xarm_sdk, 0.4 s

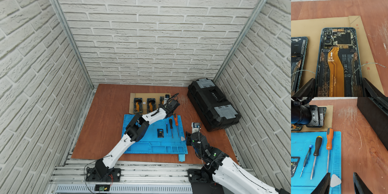R 224 -236 112, 82 1 -57, 1 -100 -1, 39. L 491 -104 35, 75 -1 -66, -4 -100 -3, 77. Camera -123 71 894, 64 -1 -77, 1 -100 2
right.set_servo_cartesian([224.4, -236.0, 112.1, -179.3, -55.1, -0.1])
right.set_gripper_position(356)
left.set_servo_cartesian([490.7, -104.2, 35.0, -177.6, -48.8, -4.3])
left.set_gripper_position(700)

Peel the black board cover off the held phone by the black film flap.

right.set_servo_cartesian([224.4, -235.7, 112.4, -179.2, -55.2, -0.3])
right.set_gripper_position(360)
left.set_servo_cartesian([489.6, -104.1, 21.5, -178.0, -48.7, -4.4])
left.set_gripper_position(330)
